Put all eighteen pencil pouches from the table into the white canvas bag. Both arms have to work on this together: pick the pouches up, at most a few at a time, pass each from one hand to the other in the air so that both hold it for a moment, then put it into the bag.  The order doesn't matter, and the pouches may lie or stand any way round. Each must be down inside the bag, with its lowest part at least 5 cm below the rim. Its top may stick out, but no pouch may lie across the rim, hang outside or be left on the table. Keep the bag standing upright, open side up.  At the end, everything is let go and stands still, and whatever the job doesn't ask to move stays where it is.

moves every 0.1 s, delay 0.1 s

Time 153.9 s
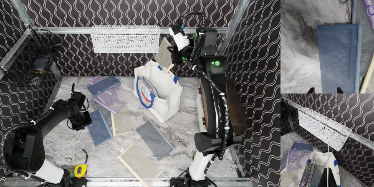C551 R528603397452533581581484556002 L423705357510599513588485545040

R500502500 L494501486491498500500
L496500486492499500500
R500498499 L497500487493499501500
R499498498 L497499488493499501500
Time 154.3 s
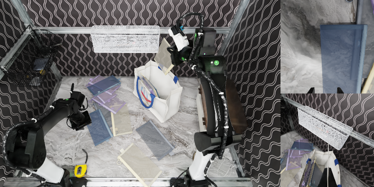C551 R528604398452535580581484556002 L422705357510599511587486547040

R499498499 L497500488493499501500
L497500489494499501500
L497501490495499501500
L498501493497499500500
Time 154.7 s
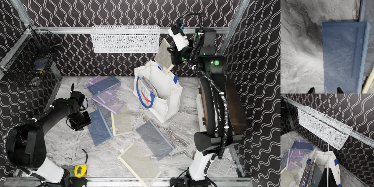C551 R528604398452535580581484556002 L422705355510599507587488548040

L499500497
hold
hold
hold
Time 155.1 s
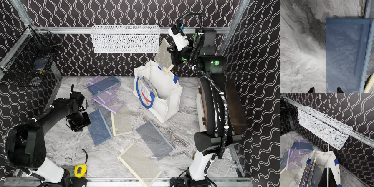C551 R528604398452535580581484556002 L421705354509599505587489549040

hold
R497512503499500499499 L504512501499500504500
R494525507496500497499 L507525502497500508500
R492538510494501496499 L507534501497500508500
R490538510494501495499 L505537500499500506500
R491536509496501494499 L500530499501499504500
